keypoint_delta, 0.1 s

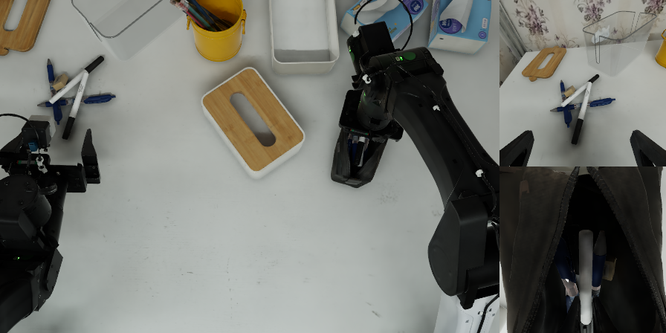R 225 824 262, 9 100 -1, 96 -9 -28, 10. L -298 761 230, -5 37 93, 99 13 0, 89. Camera 868, 2 97 23, 100 -2 0

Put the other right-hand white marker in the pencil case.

R501497496510500503501500505 L500500500
